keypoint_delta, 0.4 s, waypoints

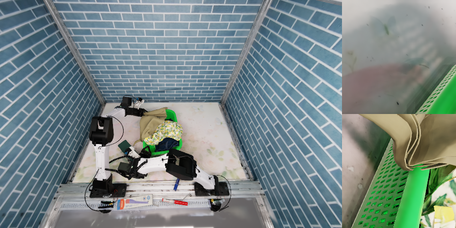R -156 793 357, 8 42 90, 49 -81 33, 57. L -193 789 678, 71 58 40, 70 -51 -50, 45. Camera 879, 1 76 65, 100 -1 0

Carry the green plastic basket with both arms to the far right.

R499494492497504497498496502 L495496492511487482512502485
